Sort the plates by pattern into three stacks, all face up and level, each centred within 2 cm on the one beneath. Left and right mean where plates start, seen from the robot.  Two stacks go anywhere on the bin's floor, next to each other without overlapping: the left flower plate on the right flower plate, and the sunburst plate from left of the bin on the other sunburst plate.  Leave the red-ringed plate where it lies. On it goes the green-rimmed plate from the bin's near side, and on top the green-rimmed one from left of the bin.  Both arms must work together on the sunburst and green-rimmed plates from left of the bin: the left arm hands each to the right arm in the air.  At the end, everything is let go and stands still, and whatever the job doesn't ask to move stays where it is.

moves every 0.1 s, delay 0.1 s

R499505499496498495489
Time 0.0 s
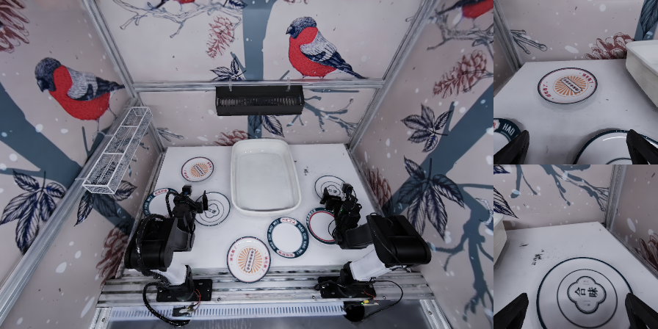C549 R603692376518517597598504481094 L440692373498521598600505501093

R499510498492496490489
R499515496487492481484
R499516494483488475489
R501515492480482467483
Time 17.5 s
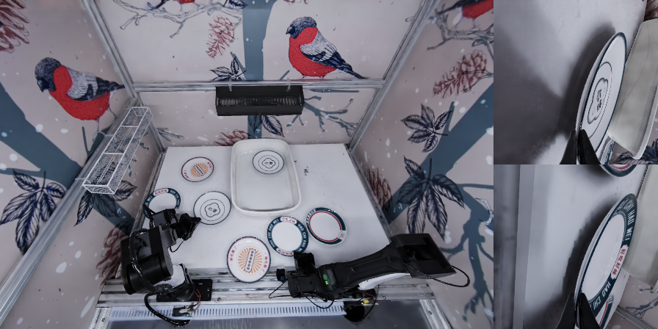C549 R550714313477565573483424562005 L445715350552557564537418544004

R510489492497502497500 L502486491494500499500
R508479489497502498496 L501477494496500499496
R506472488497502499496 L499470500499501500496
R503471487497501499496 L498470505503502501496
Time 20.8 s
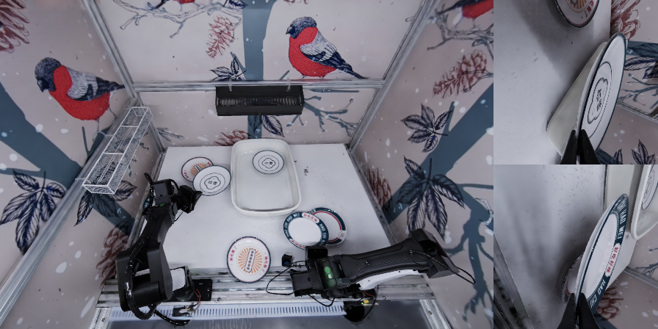C549 R561693313507572569507430571004 L451685370549556567523417552004

R536505536494547500497 L547494554494495510496
R530505535495542501497 L549502553494494512496
R523506532495536502497 L549506552494493513496
R515507521495525502497 L551512551494491513496
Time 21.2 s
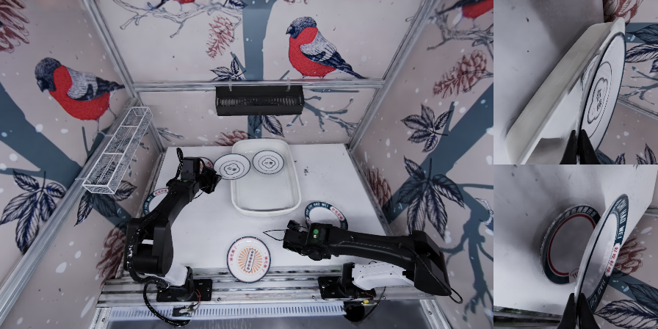C549 R575692330544573553545431557004 L475680389550563560532422554004

R510508512495517502497 L551516550493490512496
R505508502495509501497 L552520548494488512496
R502507497495505501497 L552524547494488511496
R501507495495503501497 L550526544496487511496
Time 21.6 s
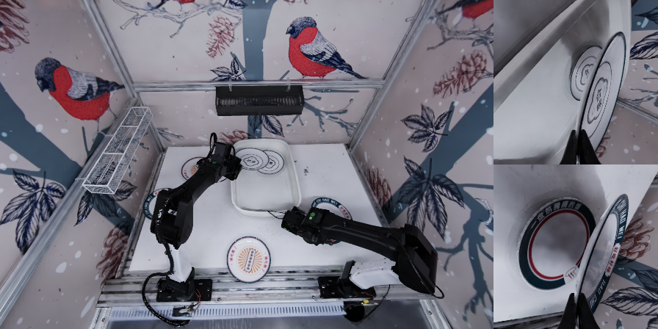C549 R577692334550573548553431550004 L499683404545570556538429559004

R502507494495503501497 L548527543497487510496
R502507494494503501497 L538525536498487508496
R502507494494503501497 L529522530500488507496
R501506494495502501497 L514517521501490506496
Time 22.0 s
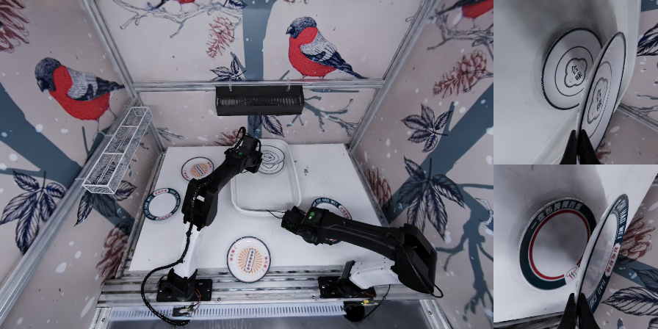C549 R577692334550573546553432550004 L517689415542573555538431562004

R501504495496501500497 L506512517502491505496
R501502497 L497508513503492505496
R501501498 L493506512503492505496
R502500499 L492506510503493505496
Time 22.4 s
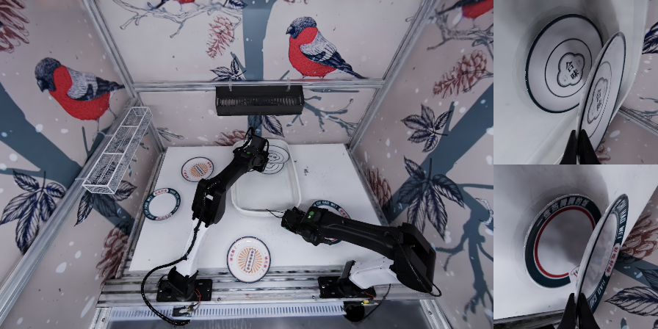C549 R577694333549575543555434552004 L523691417540573555537432563004

L492506510503493505496
L492506509503494505496
L492507509503494505496
L492507508503494504496
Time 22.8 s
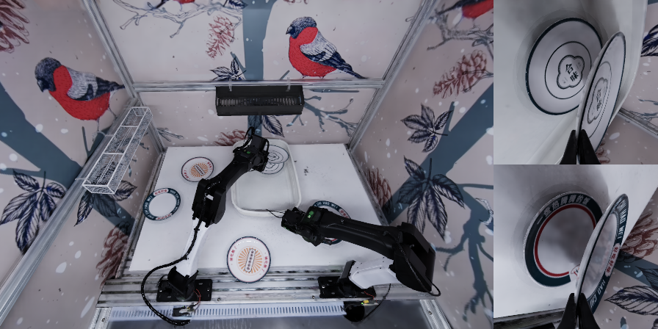C549 R577694333550575542555434552004 L522691418538574556537433564004

L494503507503495503496
L496500506503497502496
L498498504
L500499503
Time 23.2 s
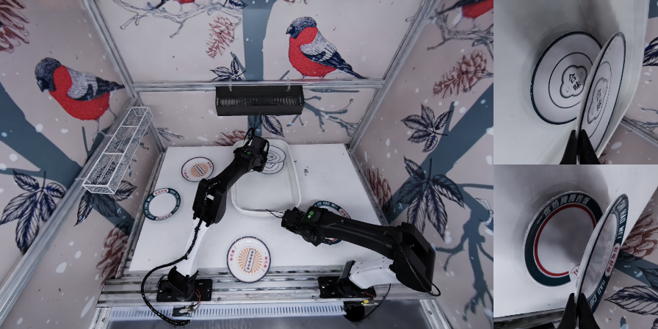C549 R577694333550575542555434552004 L520693419533574558537433564004

hold
hold
hold
hold
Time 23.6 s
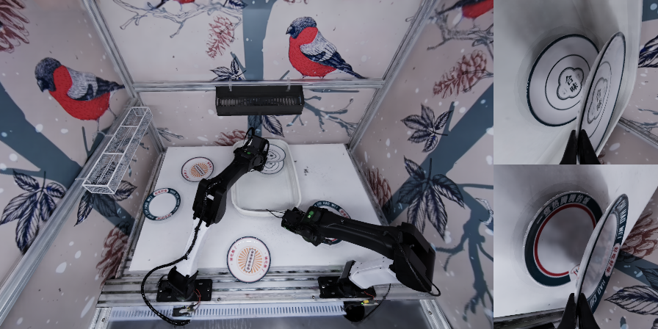C549 R577694333550575542555434552004 L520692420533573560536432564004

L500502499
L500502499
L500502499
L500502498
L500502498
R498504501502500502497 L501505500500501499496
R496509503503500503497 L502508502501501499496
R495517503503500503497 L503517502
R496524501502500502497 L503524502
